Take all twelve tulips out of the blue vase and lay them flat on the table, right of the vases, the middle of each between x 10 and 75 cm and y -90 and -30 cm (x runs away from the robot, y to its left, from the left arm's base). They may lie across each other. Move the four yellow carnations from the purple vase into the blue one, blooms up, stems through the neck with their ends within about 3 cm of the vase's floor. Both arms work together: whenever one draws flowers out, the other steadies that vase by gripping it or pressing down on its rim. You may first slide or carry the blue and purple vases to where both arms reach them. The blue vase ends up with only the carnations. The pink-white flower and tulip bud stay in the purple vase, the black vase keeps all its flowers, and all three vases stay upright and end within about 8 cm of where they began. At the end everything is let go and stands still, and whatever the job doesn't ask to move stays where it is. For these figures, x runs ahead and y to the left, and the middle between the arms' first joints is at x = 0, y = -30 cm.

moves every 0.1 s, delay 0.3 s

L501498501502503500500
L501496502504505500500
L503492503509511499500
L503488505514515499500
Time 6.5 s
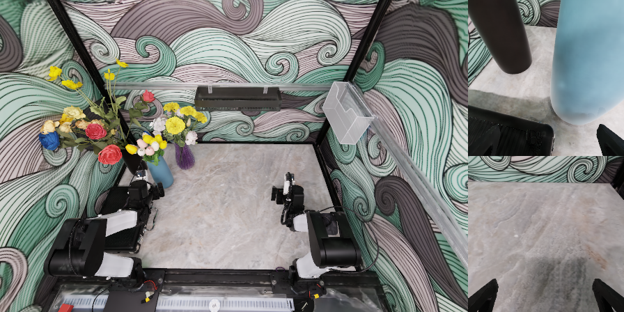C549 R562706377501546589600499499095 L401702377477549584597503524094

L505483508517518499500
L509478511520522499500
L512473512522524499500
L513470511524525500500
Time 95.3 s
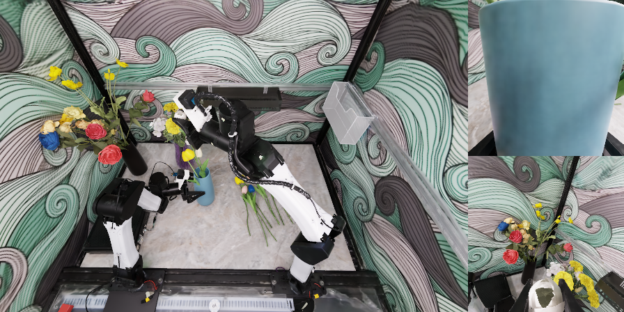C549 R465583357416499554553476581025 L468691371598501521521498402086

R532534512482504490490
R528541512481504489490
R524546509481504489490
R519544505483503490490
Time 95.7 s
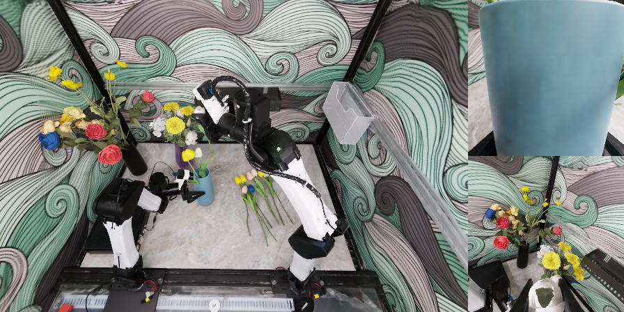C549 R478585362422512561559481579025 L468691371598501521521498402086

R517545505483503490490
R520544503483503490490
R520537501485503491490
R520540502484503491490
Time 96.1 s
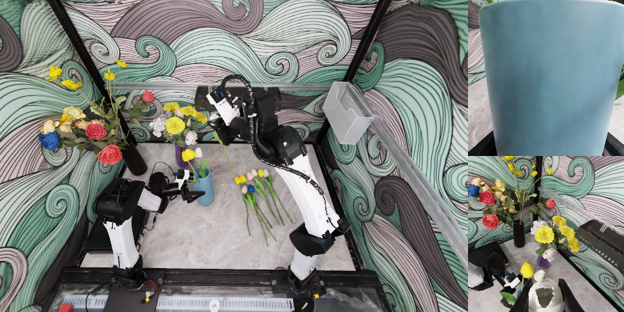C549 R486598368429531563563488577025 L468691371598501521521498402086

R519542503483503490490
R518544504483503490490
R518547506483503490490
R518548506483503490490
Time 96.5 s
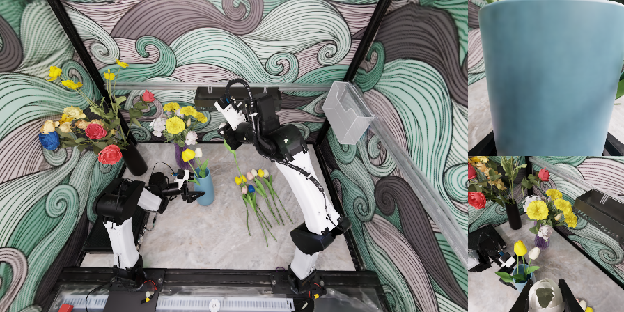C549 R493609370436546562567493574025 L468691371598501521521498402086

R519549506483504490490
R512537504487502493490
R512537504488502493490
R515539506488503492490
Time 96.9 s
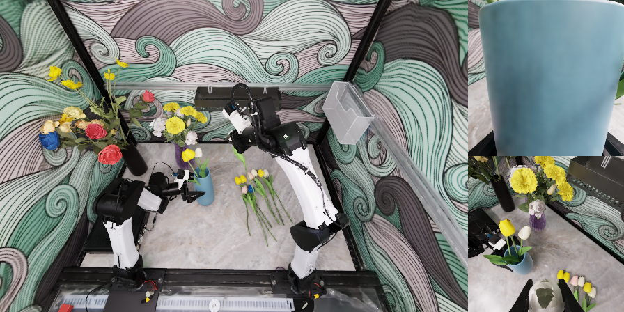C549 R500621373445560558571498570025 L468691371598501521521498402086

R519545508486504491490
R516536506489503492490
R515538506488503492490
R516540506488503492490
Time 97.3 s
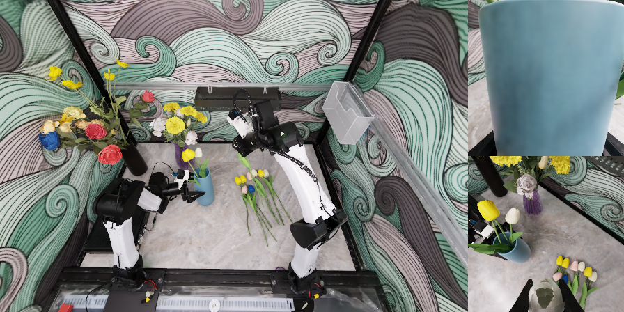C549 R505631375451570553574501567025 L468691371598501521521498402086

R520545507486504491490
R516538505488503492490
R516539505488502492490
R517540504488502492490
